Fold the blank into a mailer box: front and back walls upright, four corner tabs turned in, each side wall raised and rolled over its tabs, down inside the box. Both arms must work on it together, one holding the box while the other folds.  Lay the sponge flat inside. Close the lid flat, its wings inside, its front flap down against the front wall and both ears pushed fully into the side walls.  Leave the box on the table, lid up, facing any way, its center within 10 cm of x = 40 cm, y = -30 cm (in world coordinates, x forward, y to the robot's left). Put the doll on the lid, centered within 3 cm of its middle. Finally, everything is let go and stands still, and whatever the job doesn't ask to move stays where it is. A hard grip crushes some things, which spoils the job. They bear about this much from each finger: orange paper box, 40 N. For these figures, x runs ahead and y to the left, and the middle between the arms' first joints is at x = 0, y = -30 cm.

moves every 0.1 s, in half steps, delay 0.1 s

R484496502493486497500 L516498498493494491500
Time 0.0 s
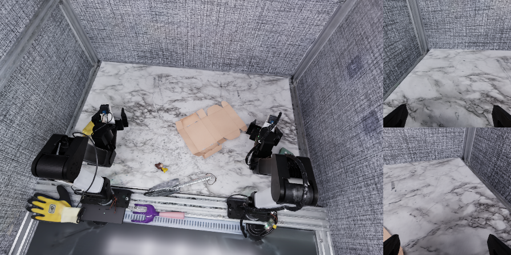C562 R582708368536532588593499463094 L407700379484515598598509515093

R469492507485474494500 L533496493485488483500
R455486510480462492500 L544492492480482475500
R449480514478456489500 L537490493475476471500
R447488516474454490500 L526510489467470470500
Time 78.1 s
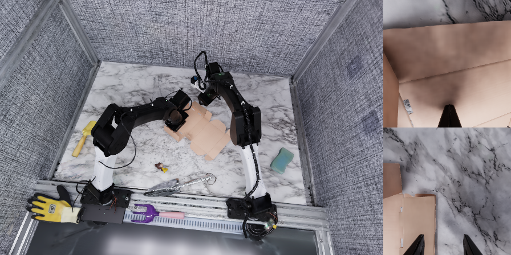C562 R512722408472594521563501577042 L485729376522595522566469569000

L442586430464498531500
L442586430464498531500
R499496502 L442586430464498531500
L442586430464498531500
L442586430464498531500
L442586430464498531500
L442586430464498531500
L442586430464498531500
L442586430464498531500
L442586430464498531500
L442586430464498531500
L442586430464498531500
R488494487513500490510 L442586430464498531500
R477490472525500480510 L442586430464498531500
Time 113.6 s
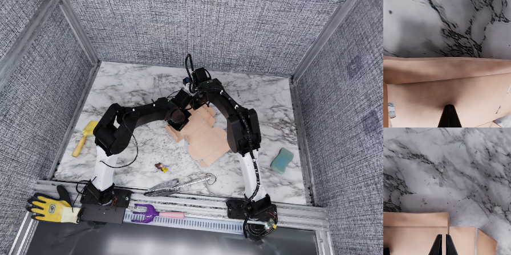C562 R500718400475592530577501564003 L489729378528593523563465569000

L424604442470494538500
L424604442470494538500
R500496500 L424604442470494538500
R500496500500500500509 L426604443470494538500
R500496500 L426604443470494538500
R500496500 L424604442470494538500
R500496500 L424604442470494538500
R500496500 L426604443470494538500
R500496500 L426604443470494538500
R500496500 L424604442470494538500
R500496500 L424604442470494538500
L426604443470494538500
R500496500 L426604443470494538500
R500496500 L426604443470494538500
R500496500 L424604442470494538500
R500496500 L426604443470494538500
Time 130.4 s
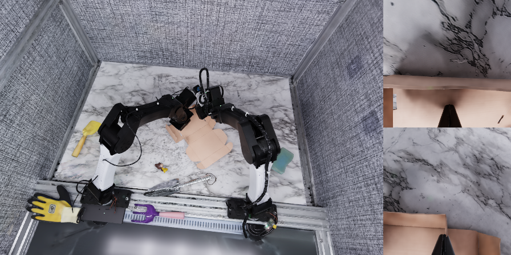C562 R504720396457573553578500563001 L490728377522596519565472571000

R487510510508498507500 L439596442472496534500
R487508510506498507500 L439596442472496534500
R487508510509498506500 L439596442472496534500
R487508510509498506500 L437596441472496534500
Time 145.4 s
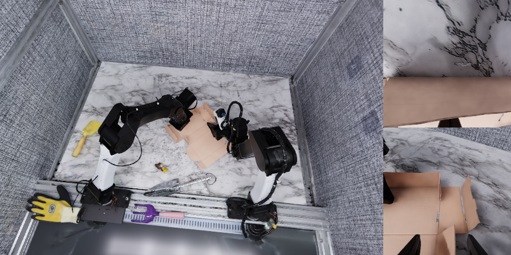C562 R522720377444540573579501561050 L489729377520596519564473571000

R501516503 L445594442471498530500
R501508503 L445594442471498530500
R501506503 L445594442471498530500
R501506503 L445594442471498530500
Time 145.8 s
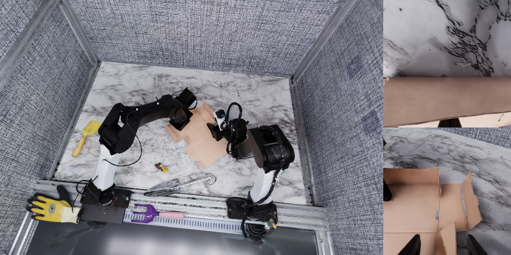C562 R522722377444540573579501561050 L489729377520596519564473571000

R502508501 L445594442471498530500
R502510501 L445594442471498530500
R502508501 L445594442471498530500
R502504501 L445594442471498530500
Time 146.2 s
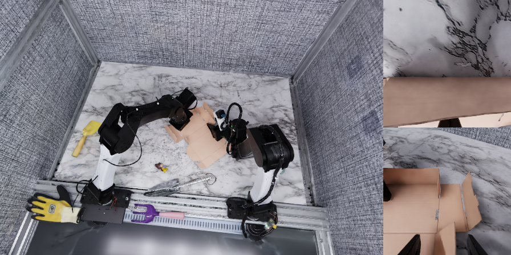C562 R522722377444539573579501561050 L489729377520596519564473571000

L445594442471498530500
L445594442471498530500
L445594442471498530500
L445594442471498530500
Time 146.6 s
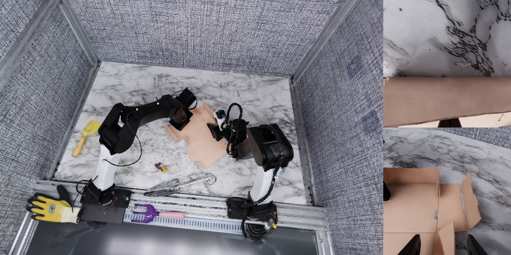C562 R522722378444539573579501561050 L489729377520596519564473571000

L445594442471498530500
R495502496500502500495 L445594442471498530500
R492502493500502500495 L445594442471498530500
R490500492500502500495 L445594442471498530500
R490498494500502500495 L445594442471498530500
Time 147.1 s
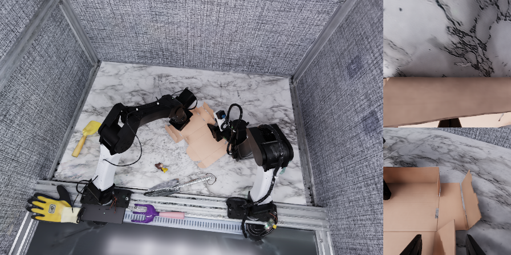C562 R522723377444539573579501561047 L489729377520596519564473571000

R489496496500502500495 L445594442471498530500
R489496496500502500495 L445594442471498530500
R491494496500502500495 L445594442471498530500
R490494498502504501495 L445594442471498530500
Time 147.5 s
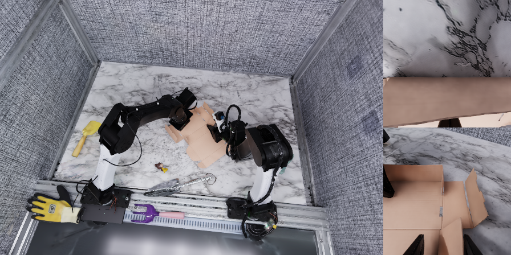C562 R521723376444540572579501561041 L489729377520596519564473571000

R492492499502504501495 L445594442471498530500
R496492500502504501495 L445594442471498530500
R497492501501504503495 L445594442471498530500
R497492503501504503495 L445594442471498530500
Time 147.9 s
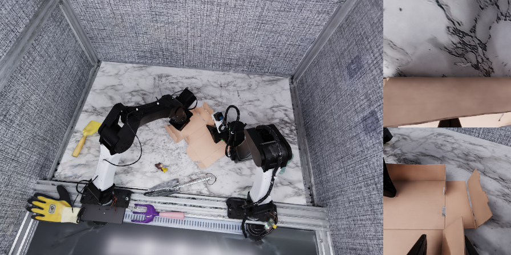C562 R520723375444540573579500561036 L489729377520596519564473571000

R497492503501502503495 L445594442471498530500
R497494501499502502495 L445594442471498530500
R499494502500502500495 L445594442471498530500
R497494501500500500495 L445594442471498530500
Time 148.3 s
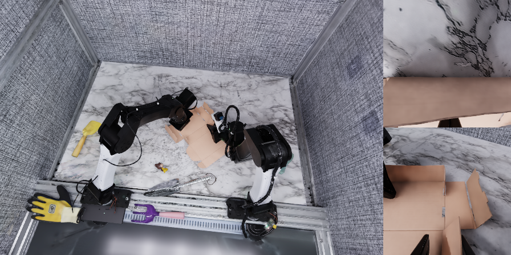C562 R520723375444539573580501560031 L489729377520596519564473571000

R497494501500500500495 L445594442471498530500
R499494502502500501495 L445594442471498530500
R499494502500500500495 L445594442471498530500
R500496500500500500495 L445594442471498530500
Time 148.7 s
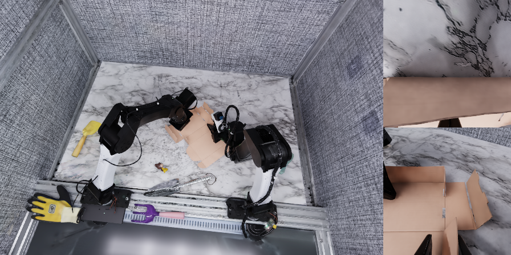C562 R520723375445539573580501560025 L489729377520596519564473571000

R500498500500500500495 L445594442471498530500
R500500500500500500495 L445594442471498530500
R500502500500500500495 L445594442471498530500
R500502500500500500495 L445594442471498530500
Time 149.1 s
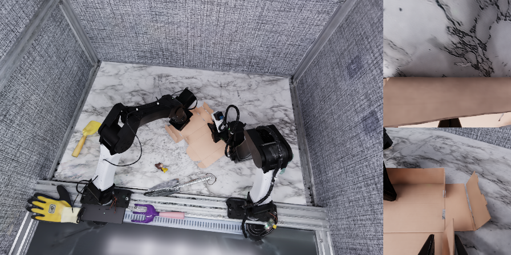C562 R520722376445539574580500560020 L489729377520596519564473571000

R500502500500500500495 L445594442471498530500
R500504500500500500495 L445594442471498530500
R500502500500500500495 L445594442471498530500
R500502500500500500495 L445594442471498530500
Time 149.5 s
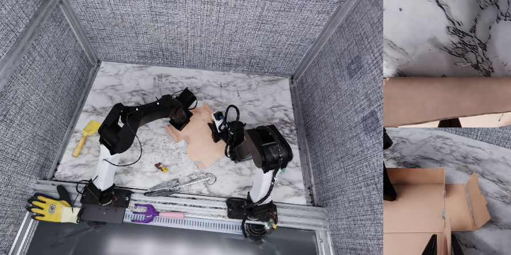C562 R520722376445539574580500560014 L489729377520596519564473571000

R500502500500500500495 L445594442471498530500
R500502500500500500495 L445594442471498530500
L445594442471498530500
L445594442471498530500
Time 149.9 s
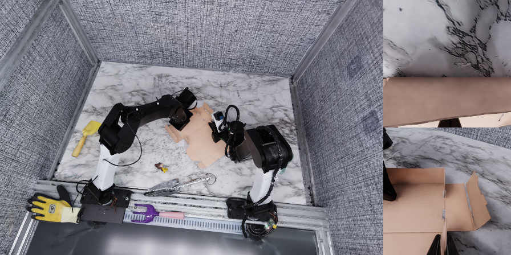C562 R520722376445539574580500560008 L489729377520596519564473571000

L445594442471498530500
L445594442471498530500
L445594442471498530500
R500502500500500500495 L445594442471498530500
R500504500498500499495 L445594442471498530500
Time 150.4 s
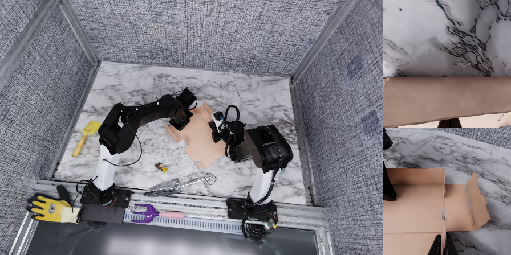C562 R519722375444539574580500560004 L489729377520596519564473571000

L445594442471498530500
L445594442471498530500
L445594442471498530500
R500504500498500499508 L445594442471498530500
L445594442471498530500
L445594442471498530500
L445594442471498530500
L445594442471498530500
L445594442471498530500
L445594442471498530500
L445594442471498530500
R499500502491500494500 L445594442471498530500
R496498505485500488500 L445594442471498530500
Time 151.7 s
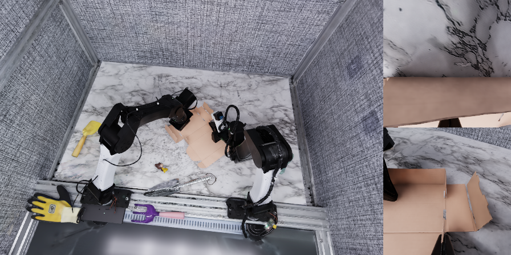C562 R519722375444539573580501560001 L489729377520596519564473571000

R495498507477500482500 L445594442471498530500
R496498505474500479500 L446594440471498530500
R495498502472500478500 L446594440469498529500
R496498500473500476500 L446594440469498529500
